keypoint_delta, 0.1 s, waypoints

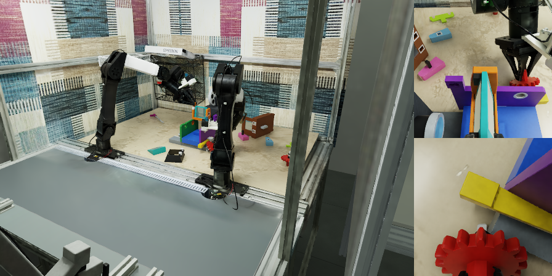R 40 532 1235, -50 85 16, 8 -15 99, 20. L -67 376 1402, 77 47 -44, -50 0 -87, 14. Camera 576, 0 37 93, 100 0 0

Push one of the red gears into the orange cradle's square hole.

R521478491500497513498501486 L500499500506500511493501487
